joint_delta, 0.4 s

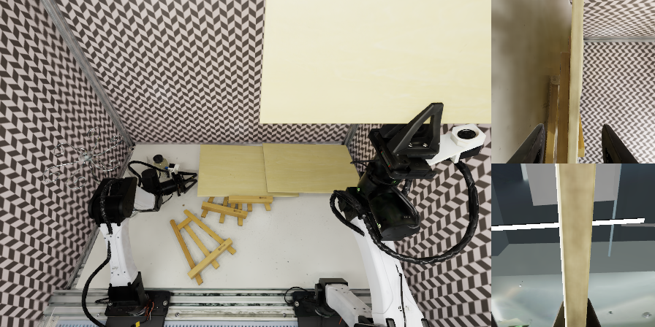R joints 0 60 68 81 0 90, 139 -304 688, 4 0 100, 100 0 -4, 9. L joints 2 128 55 56 61 -72, 466 180 72, 50 -85 -15, 3 -15 99, 40. Camera -110 -59 881, 63 1 -78, 0 -100 -1

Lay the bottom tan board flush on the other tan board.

R500499500499500500491 L445539545522442472501
